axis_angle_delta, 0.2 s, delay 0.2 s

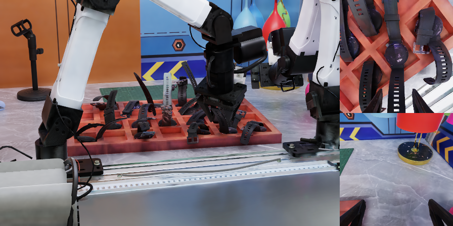R 374 -317 82, 91 -15 -40, -14 -99 4, 96. L 97 -81 68, 30 -15 -94, -67 -73 -10, 45. Camera -1071 299 471, 93 -21 -30, -22 -98 0

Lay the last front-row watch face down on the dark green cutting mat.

right position: 0.0 0.0 0.0; rotation: -0.49 -0.31 -0.82 0.1
left position: -0.6 -2.2 7.3; rotation: -0.87 -0.48 0.15 11.4; gripper: 4.6
